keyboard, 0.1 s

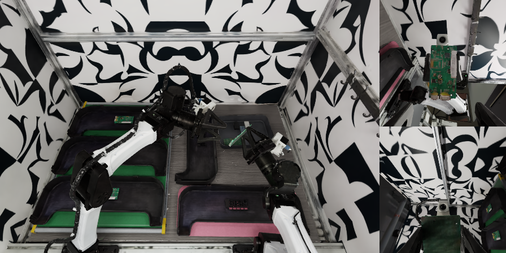R 199 595 427, -44 -16 89, -13 99 11, 47. L 104 583 426, 95 14 -29, 12 -99 -9, 72. Camera 911, 1 79 61, 100 -1 0

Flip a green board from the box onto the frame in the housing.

R> x11 L> d7 f1 s3 l1 x1
